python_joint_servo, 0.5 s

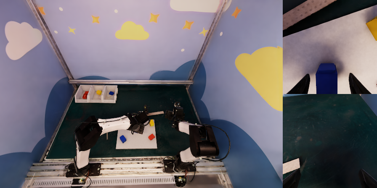R joints -1 84 29 18 8 8, 368 -337 60, 77 -16 -62, -22 -97 -2, 97. L joints -58 112 78 -39 -12 -37, 250 -33 45, 32 -11 -94, -33 -94 0, 67. Camera -156 -26 891, 67 -5 -74, -4 -100 3
right.servo_j([-0.019, 1.472, 0.506, 0.318, 0.143, 0.135])
right.gripper.move(0.097)
left.servo_j([-1.007, 1.954, 1.366, -0.689, -0.207, -0.647])
left.gripper.move(0.067)

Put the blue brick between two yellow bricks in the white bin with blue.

left.servo_j([-1.007, 1.955, 1.347, -0.672, -0.207, -0.634])
left.gripper.move(0.068)
